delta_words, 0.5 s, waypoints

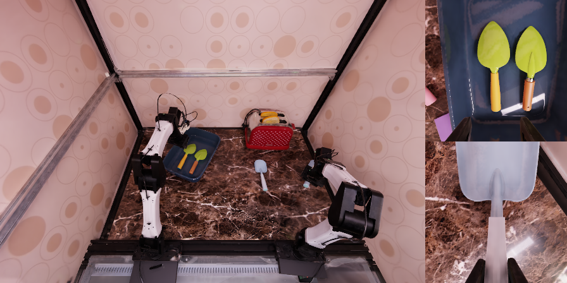R 497 823 429, 20 95 25, 78 0 -63, 22. L -172 749 600, 10 97 22, 91 0 -41, 48. Camera 905, 0 77 64, 100 0 0

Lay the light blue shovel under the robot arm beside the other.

R left 75 down 20 away 10 ccw 33 close 22 L right 0 tipaway 0 open 1
